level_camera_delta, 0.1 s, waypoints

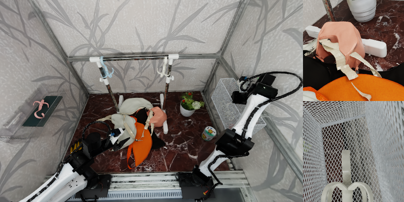R 487 560 483, 9 80 60, 99 -2 -13, 35. L -160 667 313, 73 30 61, 57 21 -79, 54. Camera 897, -1 76 65, 100 1 0

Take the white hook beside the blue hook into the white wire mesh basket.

R488460487519495502501 L500499501500500501501
